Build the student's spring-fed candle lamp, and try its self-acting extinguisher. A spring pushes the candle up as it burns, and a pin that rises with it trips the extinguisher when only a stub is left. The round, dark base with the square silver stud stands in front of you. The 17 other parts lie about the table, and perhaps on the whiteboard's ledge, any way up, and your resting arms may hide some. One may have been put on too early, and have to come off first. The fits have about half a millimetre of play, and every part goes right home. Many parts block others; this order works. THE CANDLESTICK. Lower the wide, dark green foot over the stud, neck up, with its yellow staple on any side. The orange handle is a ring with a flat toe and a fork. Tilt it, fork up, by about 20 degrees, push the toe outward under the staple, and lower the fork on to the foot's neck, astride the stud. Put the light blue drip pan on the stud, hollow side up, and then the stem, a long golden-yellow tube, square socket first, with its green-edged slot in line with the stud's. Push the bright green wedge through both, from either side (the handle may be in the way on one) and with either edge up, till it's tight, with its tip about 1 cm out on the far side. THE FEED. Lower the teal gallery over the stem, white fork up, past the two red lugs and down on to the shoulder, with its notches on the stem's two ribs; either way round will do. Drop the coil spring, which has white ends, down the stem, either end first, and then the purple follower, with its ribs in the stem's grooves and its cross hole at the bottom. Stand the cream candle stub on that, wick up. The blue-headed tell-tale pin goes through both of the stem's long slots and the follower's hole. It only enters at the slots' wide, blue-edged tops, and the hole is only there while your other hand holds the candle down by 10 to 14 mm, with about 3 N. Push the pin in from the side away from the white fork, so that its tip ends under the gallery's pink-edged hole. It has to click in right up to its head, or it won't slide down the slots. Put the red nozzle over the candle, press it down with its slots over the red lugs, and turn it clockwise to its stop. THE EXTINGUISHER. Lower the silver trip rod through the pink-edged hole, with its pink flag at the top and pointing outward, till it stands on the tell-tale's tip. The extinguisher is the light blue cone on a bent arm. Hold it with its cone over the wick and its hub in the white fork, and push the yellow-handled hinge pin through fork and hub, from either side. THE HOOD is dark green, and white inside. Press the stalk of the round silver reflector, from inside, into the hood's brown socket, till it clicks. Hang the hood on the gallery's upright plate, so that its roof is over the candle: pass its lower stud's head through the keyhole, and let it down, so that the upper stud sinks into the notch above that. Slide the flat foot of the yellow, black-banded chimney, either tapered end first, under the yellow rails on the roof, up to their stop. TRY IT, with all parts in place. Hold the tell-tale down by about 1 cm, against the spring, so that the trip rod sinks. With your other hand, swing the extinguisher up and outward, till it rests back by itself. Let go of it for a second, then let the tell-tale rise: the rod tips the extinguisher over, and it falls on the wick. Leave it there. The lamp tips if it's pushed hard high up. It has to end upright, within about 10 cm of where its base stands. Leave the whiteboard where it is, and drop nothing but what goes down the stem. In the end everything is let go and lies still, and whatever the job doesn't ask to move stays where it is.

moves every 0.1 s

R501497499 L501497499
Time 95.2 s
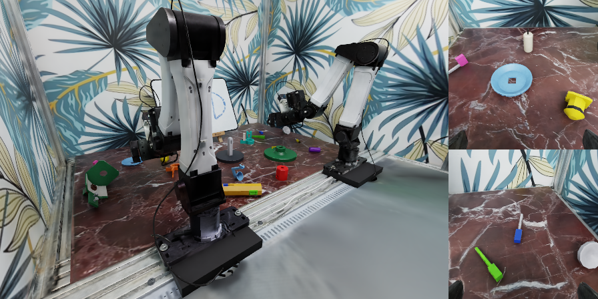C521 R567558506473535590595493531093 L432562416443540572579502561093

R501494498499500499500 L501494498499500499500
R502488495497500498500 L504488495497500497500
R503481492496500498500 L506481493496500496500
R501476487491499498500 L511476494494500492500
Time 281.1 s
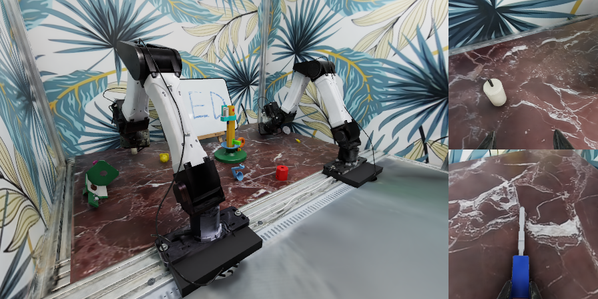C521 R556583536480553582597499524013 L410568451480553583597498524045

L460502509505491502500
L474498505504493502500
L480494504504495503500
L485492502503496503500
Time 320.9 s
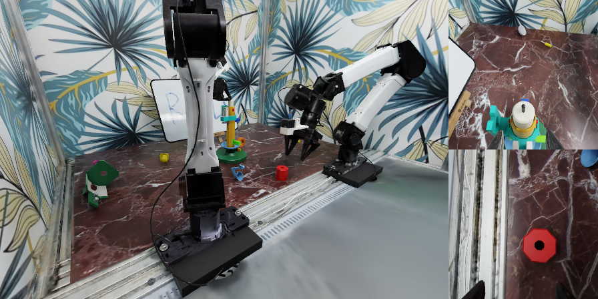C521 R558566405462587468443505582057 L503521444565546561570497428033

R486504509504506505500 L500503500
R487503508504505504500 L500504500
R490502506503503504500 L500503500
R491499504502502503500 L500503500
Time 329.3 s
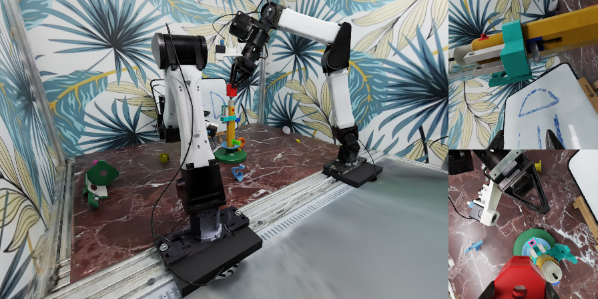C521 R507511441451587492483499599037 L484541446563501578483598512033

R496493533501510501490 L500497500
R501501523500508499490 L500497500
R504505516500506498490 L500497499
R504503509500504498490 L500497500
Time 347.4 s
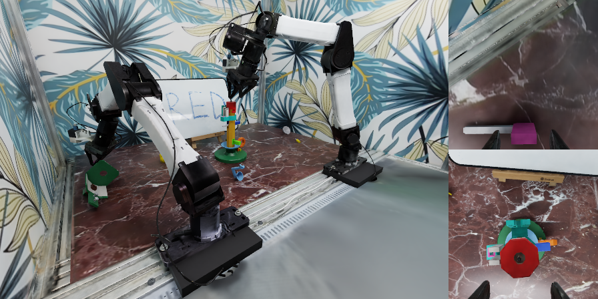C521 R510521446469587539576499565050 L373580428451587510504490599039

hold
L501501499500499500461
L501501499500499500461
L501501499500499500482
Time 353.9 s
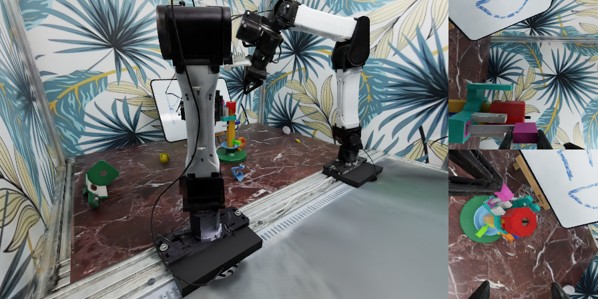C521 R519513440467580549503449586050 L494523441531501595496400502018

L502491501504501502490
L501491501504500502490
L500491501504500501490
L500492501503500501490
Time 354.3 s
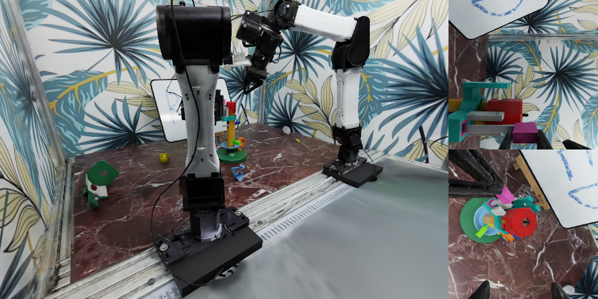C521 R519513440467580549503449586050 L495522441533499595497400500018

L499494501
L499496501
L499496501
L499497501
L499497501
L499497501
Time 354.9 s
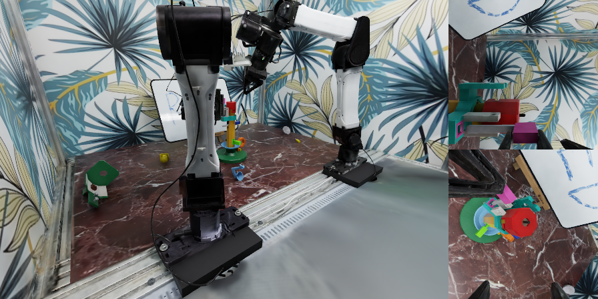C521 R519513440467580549503449586050 L495522441533499594498400499018

L499498501
hold
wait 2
L500503499500499499490
L500505498501497499490
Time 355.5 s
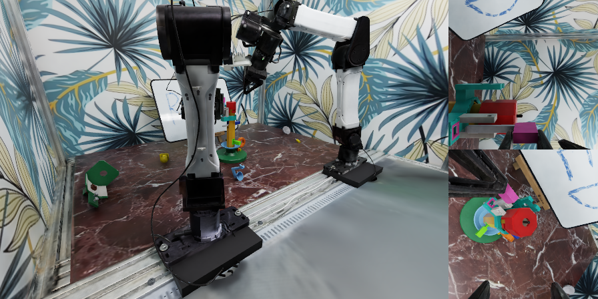C521 R519513440467580549503449586050 L495521441533497594498400498018

L499505498
L499507498
L498510497498498499490
L498512497497498499490
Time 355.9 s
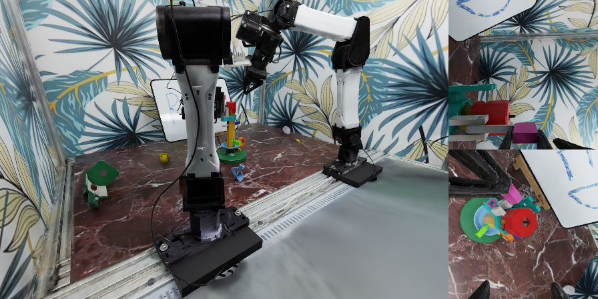C521 R519513440467580549503449586050 L496519441533495594498400495018

L498513497496498499490
L498513497496498499490
L498511498497498499490
L499506499
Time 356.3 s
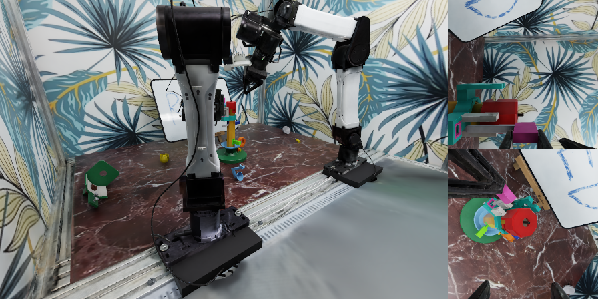C521 R519513440467580549503449586050 L495521441531496595498400497018

L500503500
hold
hold
hold
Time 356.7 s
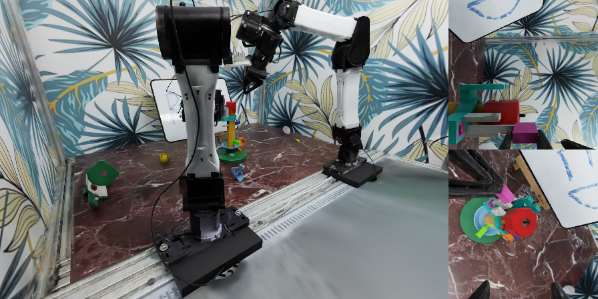C521 R519513440467580549503449586050 L495522441530497595498400498018

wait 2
L500502500
L500503500
L500504500
L500504500
L500502500502499500490
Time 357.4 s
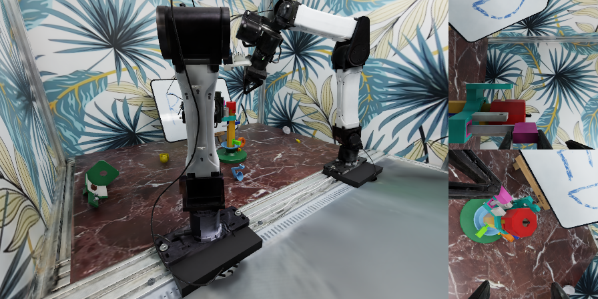C521 R519513440467580549503449586050 L495524441530498595497400499018

hold
L500501500
L500502500
L500502500
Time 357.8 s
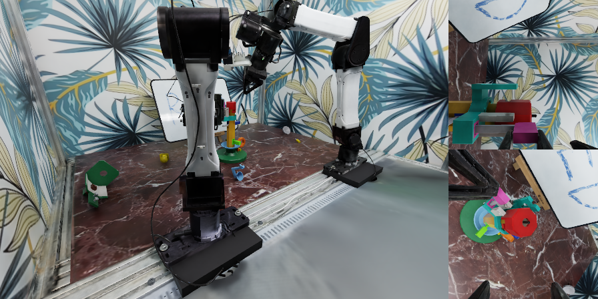C521 R519513440467580549503449586050 L495526441530498595497400499018

hold
L500496500
L500495500
L500496500
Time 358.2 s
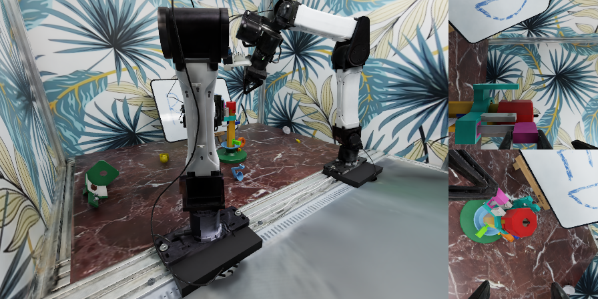C521 R519513440467580549503449586050 L495526441530497595497400498018

L500498500
hold
hold
hold
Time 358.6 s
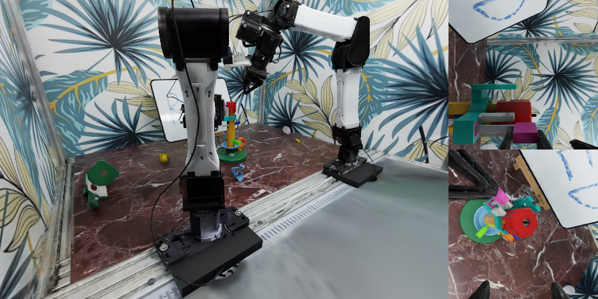C521 R519513440466580549503449586050 L495526441530496595497400497018

hold
L500502500499500500490
L500505500
L501508500499499501490
L501510500
L501510500
L500508500
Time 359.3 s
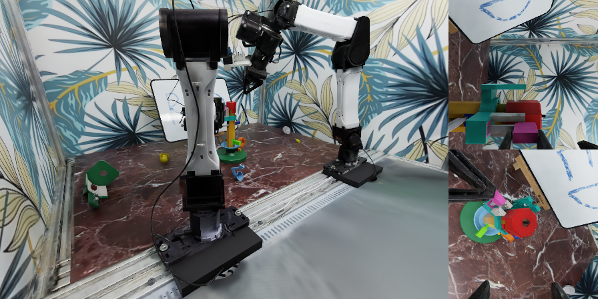C521 R519513440466580549503449586050 L495529441529498596497400498018

L500508500500499501490
L500508500
L500506500
L500503500
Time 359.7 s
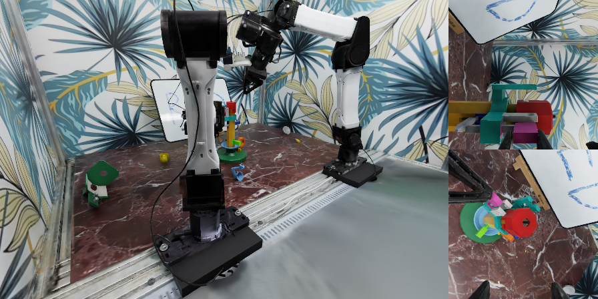C521 R519513440466580549503449586050 L495532441528498596497400499018

hold
hold
hold
hold
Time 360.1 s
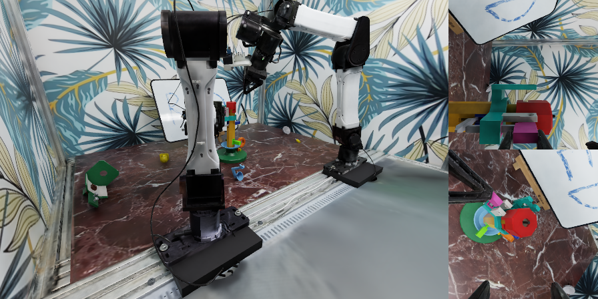C521 R519513440466580549503449586050 L495531441528498596497400498018

hold
R501503494499503503478 L500500500500500500514
R502505488497506505478 L500500500500500500512
R507513473492513510489 L499500496500500499510
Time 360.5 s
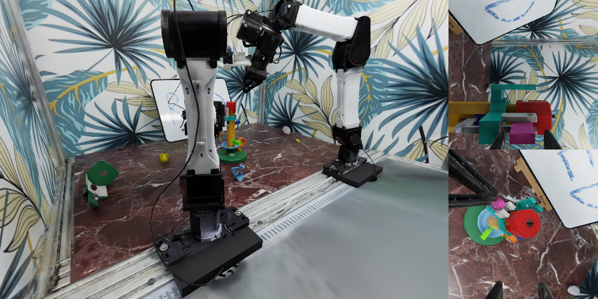C521 R519514438465580548508451587029 L495531441528498596497400498030

R512519462488519514500 L498501493
R517527450483526519500 L496500487
R519530444480531524500 L494497482
R513535446479533525500 L494490479
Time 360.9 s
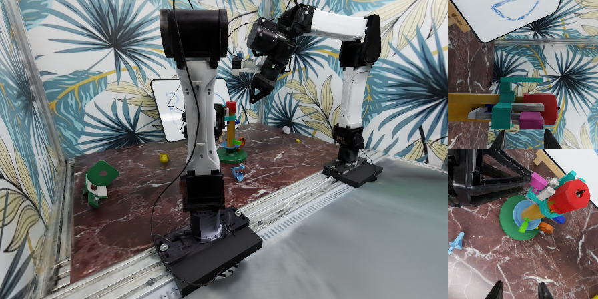C521 R524523420461582542530469590028 L495533437527499596497400499030

R505539451479532525500 L493489478502502498500
R490546459481528521500 L493477482505502495500
R479552463484524518500 L492470485506503493500
R472559469488520514500 L490456494510503491500
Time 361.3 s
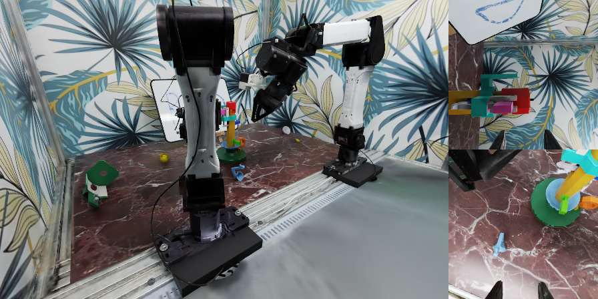C521 R523536405455581536555493583028 L492525431527490596495400492030

R470571472491517510500 L489445501513503490500
R479572479494513505500 L489444513513504490500
R486565485496511503500 L489441522514504492500
R494548491499508501500 L491456523510503494500
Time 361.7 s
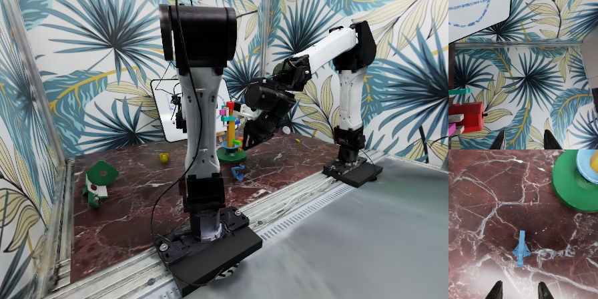C521 R517556398456582537565501576028 L488511435527477594488403479030

R500538495501505499500 L494472520506503495500
R504526499502503498500 L496484511503503496500
R506518502503501498500 L498489505502502497500
R506514504503501497500 L498490502502502498500
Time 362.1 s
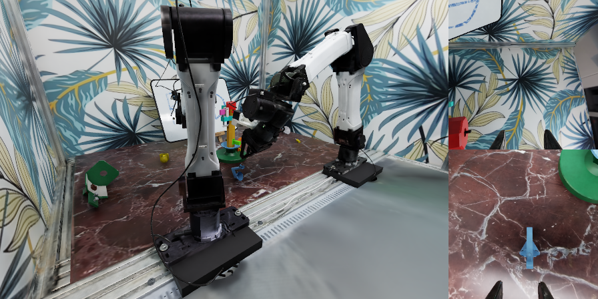C521 R516561396456582536568504573028 L487508439527474593485404477030

R507513504504500496500 L498490501
R507513504504500496500 L498490501
R507513505504500496500 L498491501
R507512505504500496500 L498493502
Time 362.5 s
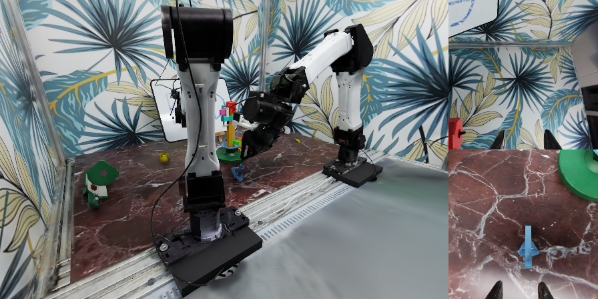C521 R517563397457582537568503573028 L487506439527472592484404476030

R505508504504500497500 L499496501
R502503503503500499500
R502500502
R502500502
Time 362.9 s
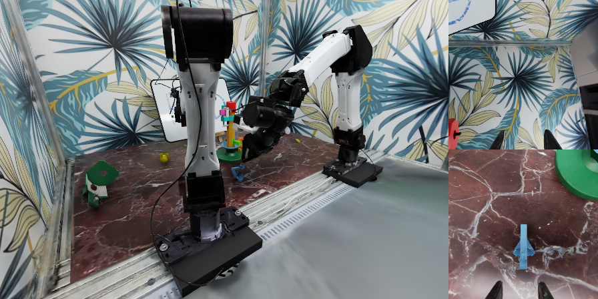C521 R517564397458582539568501573028 L487505439528472592483405475030

R502500501
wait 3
R499501501
R497503502
R495507504
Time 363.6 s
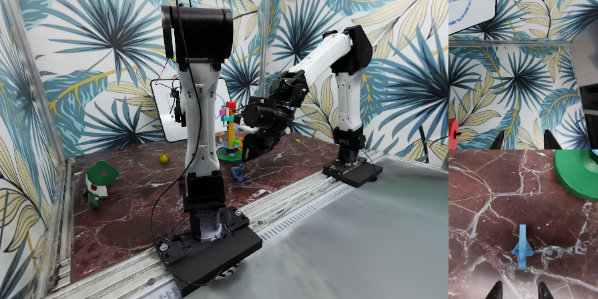C521 R518564397458582539568500573028 L487505439528472592483405476030

R493511506499499500500
R490514507
R487514506
R486513505
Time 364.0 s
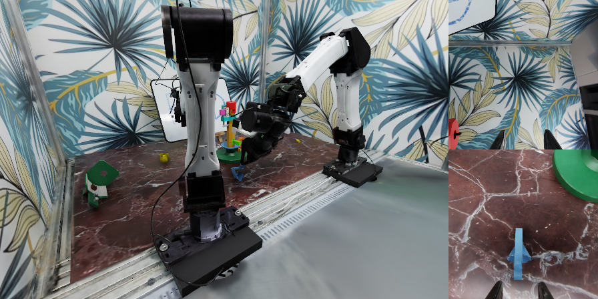C521 R516568399458582540569499573028 L487505439528472592483405476030

R487513504
R490510502498498501500
R490509502498498500500
R491508501498498500500
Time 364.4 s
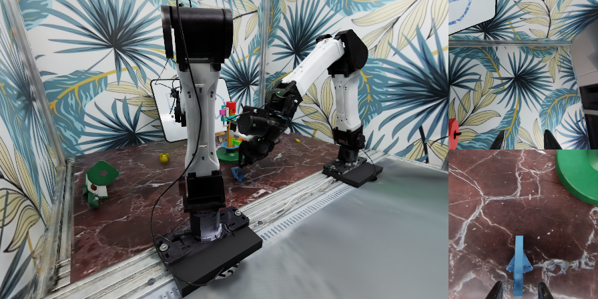C521 R515571401458581540568499573028 L487505439528472592483405476030

R492509502498498500500
R493508501497498500500
R494509502498498499500
R494509502498499499500
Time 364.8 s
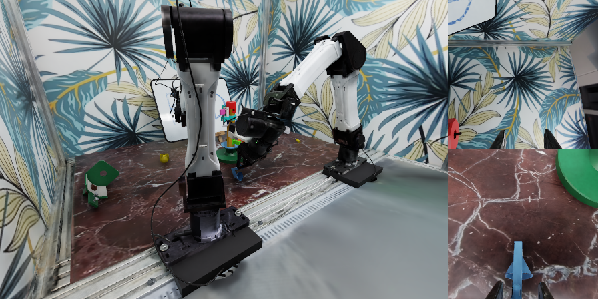C521 R514572402458581541568499573028 L487505439528472592483405476030

R495508501498499499500
R496506500497498499500
R496504499497498499500
R496503498497498499500
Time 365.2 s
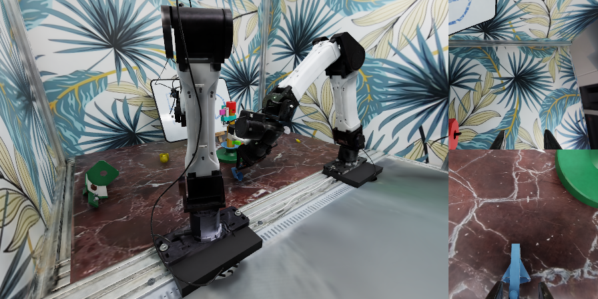C521 R514574403459581541568498573028 L487505439528472592483405476030

R496502498497498500500
R496502497497498500500
R496502498497499500500
R498502498
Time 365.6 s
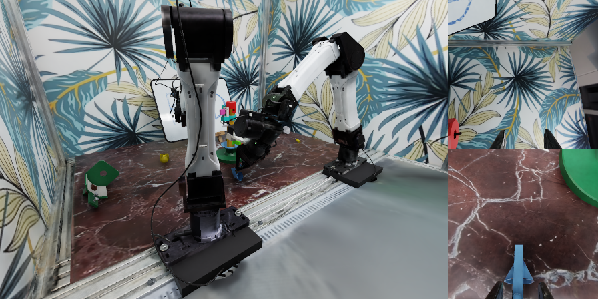C521 R513574402459582539568499574028 L487505439528472592483405476030

R499501499
hold
hold
hold
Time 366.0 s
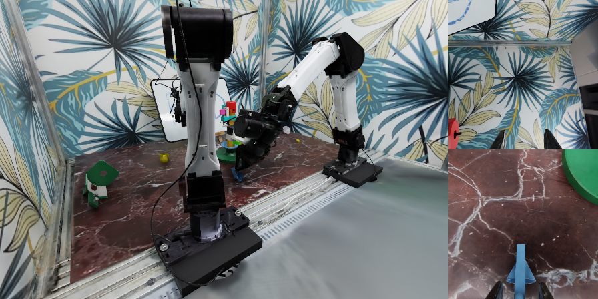C521 R513574402459583538567500574028 L487505439528472592483405476030

hold
R500500500501500500472
R500500500501500500472
R500500500500500500489
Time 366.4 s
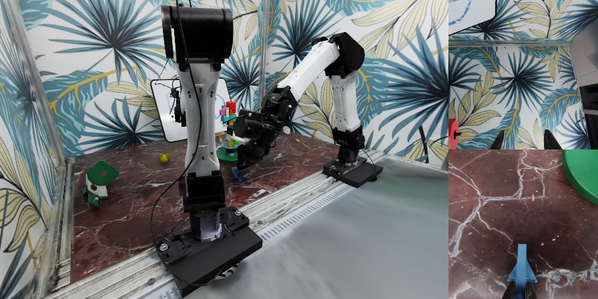C521 R513575402459583538567500574008 L487505439528472592483405476030

R500500501500500500493
R500500500500500500493
R500499500500500500493
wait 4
R500496500 L500500500500500500504
R501493501
R502483502503498498493
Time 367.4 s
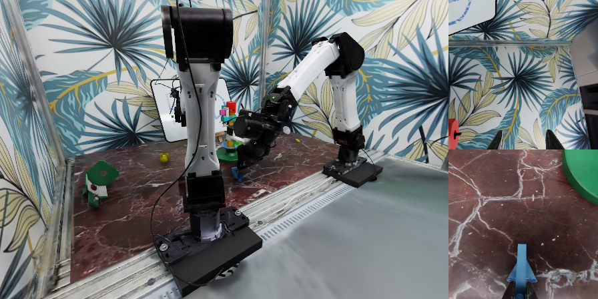C521 R513575402459583538567499574008 L487505439528472592483405476033

R504473503505496497493
R507459506512487493493
R510447510518479491493
R516436516528467487493
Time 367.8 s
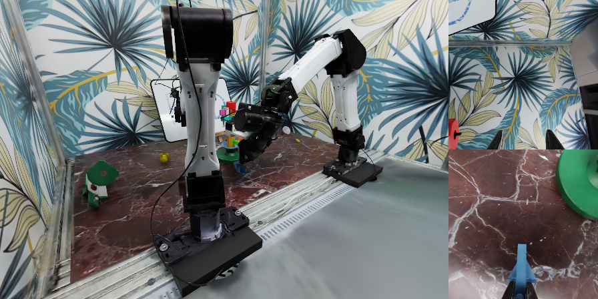C521 R515567404462583541557486581008 L487505439528472592483405476033

R520430519535458484493
R524430520541453480493 L501505496496501501500
R526432521544451477493 L502510491493503502500
R526440520542457479493 L505521479486506502500
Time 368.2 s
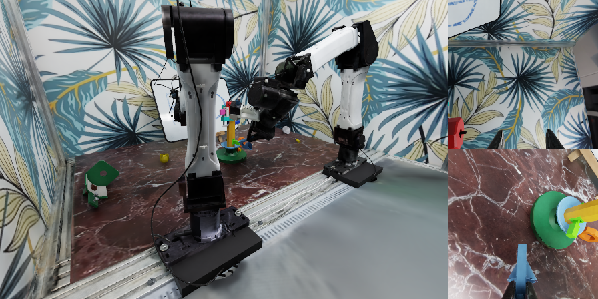C521 R520551408456576548519455588008 L486506439528474592484404478033

R524446519538463481493 L510529467481510503500
R519459515528474487493 L519551455472516501500
R515470512521482491493 L527569449464521499500
R510481508513489495493 L537581448457527493500
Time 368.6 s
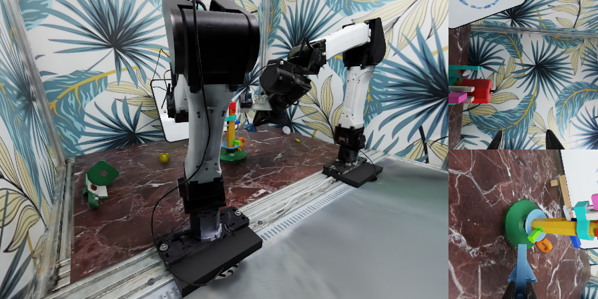C521 R525538411451569554485433572008 L488512428537490592486401495033

R507487505509494498493 L544585447453531488500
R505490504505497500493 L548572451453534483500
R505490504504498502493 L549557453455536479500
R504490503503499502493 L543529462465532479500
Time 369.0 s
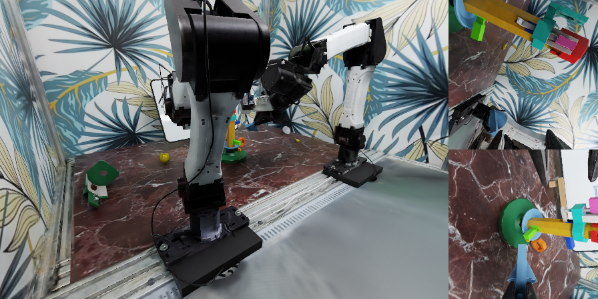C521 R526538412451568555478429567008 L500534416566522572480413545033

R504490503502500503493 L537510469473527480500
R502490502501500503493 L528500476483520485500
R502493502 L521496483489515489500
R501497501 L515496487493510492500
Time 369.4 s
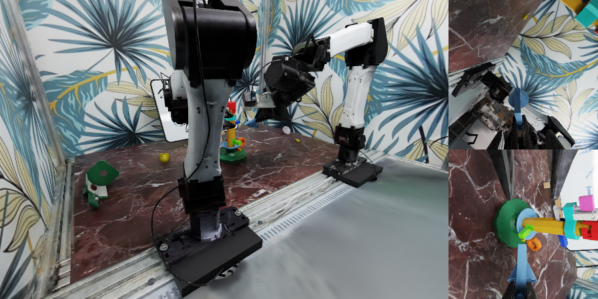C521 R527535413449565556480428566008 L506535413579524556479424561033

L511498489495507494500
L509499490496505495500
L508498492497504496500
L508498493497504496500
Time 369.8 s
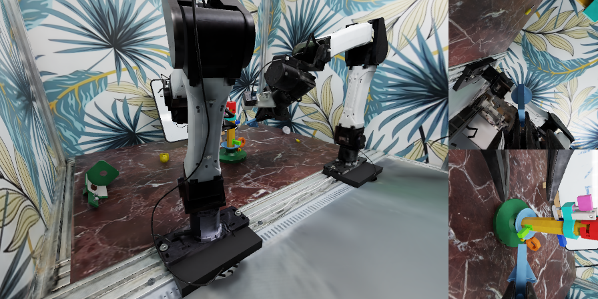C521 R527535413449565556480428566008 L507535412580524554479425563033

L507498493498504497500
L506499494498503497500
L504499496
L502499498
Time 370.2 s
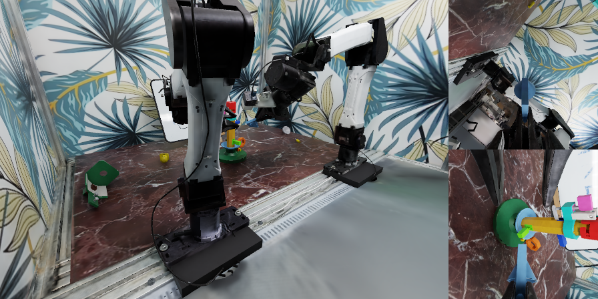C521 R527535413449565556480428566008 L509535411583522552479427565033

hold
hold
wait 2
L501500501
L501500502
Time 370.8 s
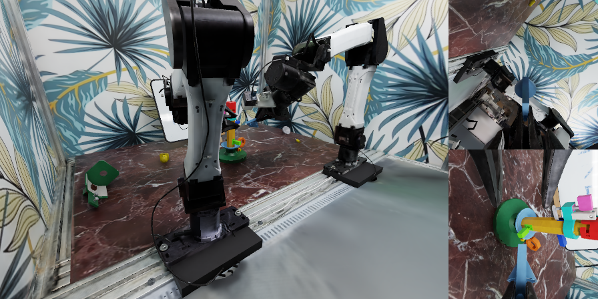C521 R527535413449565556480428566008 L509535410583522551479427566033

L503500503
L504500505
L504501507502499501500
L503502508502498502500
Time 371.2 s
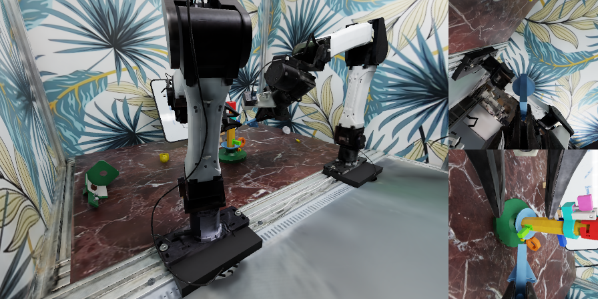C521 R527535413449565556480428566008 L511533411584521549480427565033

L503505508502497502500
L503508508501497502500
L503509508500496502500
L503508508500496502500
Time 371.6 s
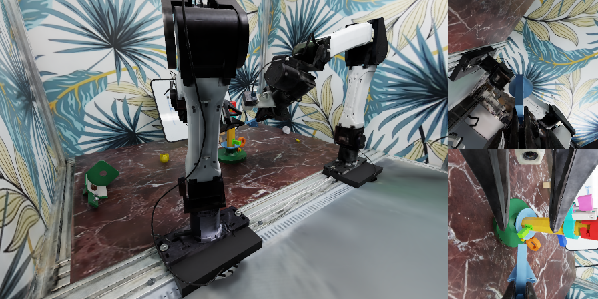C521 R527535413449565556480428566008 L513533412585520549480426564033

L503509509500496501500
L504510509499496501500
L504510510499496501500
L504509510500496502500
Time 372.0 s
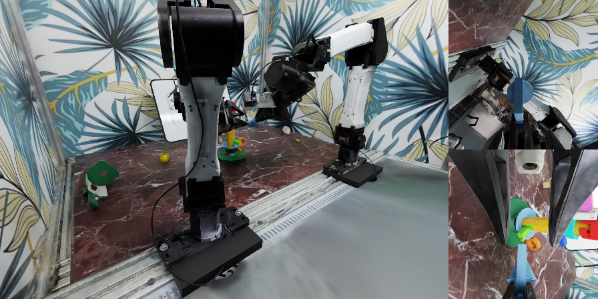C521 R527535413449565556480428566008 L516533413585520549480426564033

L504510510500496502500
L504510510500496502500
L501510509499496501500
L501510509499496501500
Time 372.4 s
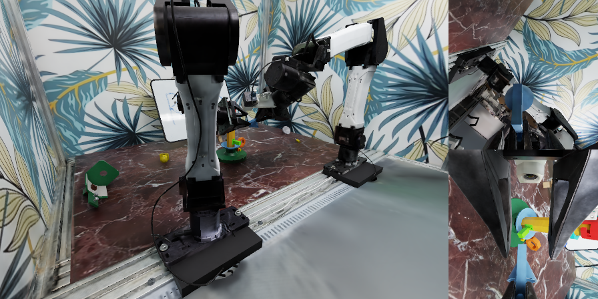C521 R527535413449565556480428566008 L518534415585520549480426564033

L502510508499496501500
L503510507500496502500
L502510506499496502500
L501511506499496502500
